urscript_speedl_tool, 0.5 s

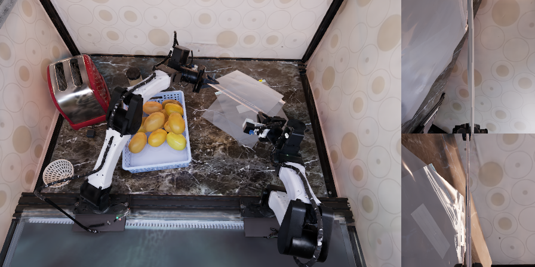R 238 777 484, -33 28 90, 29 -88 38, 6. L 75 800 655, 95 31 -7, 31 -87 38, 4. Camera 940, 1 89 46, 100 -2 0

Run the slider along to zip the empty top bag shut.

speedl(in_tool([-0.001, 0.002, -0.001, -0.01, 0.01, 0.02]), a=5) # right
rq_move(255) # right
speedl(in_tool([0.001, 0.000, -0.004, 0.00, -0.03, 0.00]), a=5) # left
rq_move(167) # left
